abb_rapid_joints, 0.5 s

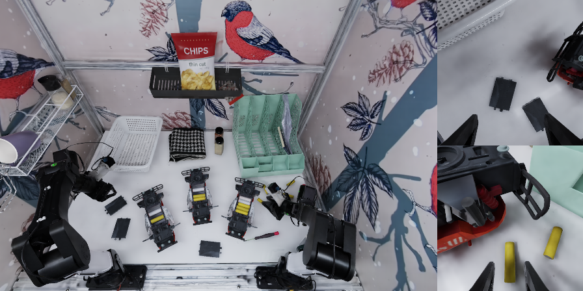R joints -20 83 27 -6 -46 -54, 284 -275 42, 53 60 -60, 74 -68 -2, 30. L joints 28 80 69 -66 20 55, 272 379 159, 33 -21 -92, -49 -87 2, 70. Camera -117 -41 903, 64 -2 -77, 1 -100 3
T_ROB_R: MoveAbsJ [-20.2,83.1,27.0,-6.3,-46.3,-54.3], vmax, fine, tool0;
T_ROB_R: g_MoveTo 29.9;
T_ROB_L: MoveAbsJ [28.1,80.3,68.6,-65.8,19.8,54.9], vmax, fine, tool0;
T_ROB_L: g_MoveTo 69.7;

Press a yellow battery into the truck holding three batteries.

T_ROB_R: MoveAbsJ [-20.1,83.1,26.9,-5.3,-46.3,-53.4], vmax, fine, tool0;
T_ROB_R: g_MoveTo 30.5;
T_ROB_L: g_MoveTo 70.0;
